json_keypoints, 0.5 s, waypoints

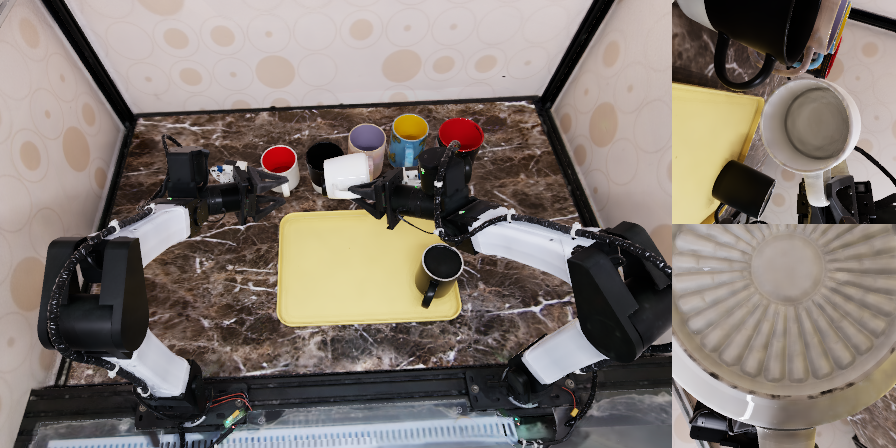R 345 -19 173, 45 82 -35, -48 -11 -87, 14. L 372 131 154, 32 -90 -31, 35 -20 92, 45. Camera -111 33 837, 51 -1 -86, -5 -100 -2
{"right": {"points": [291.3, -117.3, 215.4, 353.5, -16.8, 188.4, 337.0, -20.5, 158.5]}, "left": {"points": [334.2, 238.7, 192.1, 383.4, 124.8, 184.0, 360.8, 137.6, 124.8]}}

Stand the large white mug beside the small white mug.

{"right": {"points": [292.2, -114.7, 241.3, 349.1, -9.6, 226.1, 342.0, -10.4, 207.4]}, "left": {"points": [340.6, 241.0, 218.7, 385.0, 124.9, 226.6, 371.7, 134.3, 162.6]}}
